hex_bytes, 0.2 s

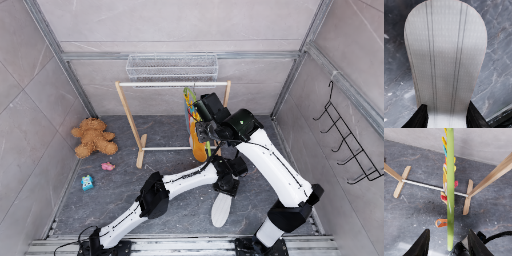R 53 526 452, -15 74 65, 97 -2 25, 47. L 163 835 348, 25 97 2, 88 -22 -43, 42. Camera 895, 0 75 66, 100 0 0

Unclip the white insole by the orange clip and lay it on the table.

8008008008008008007848017F580B7FF7F37FB8C0
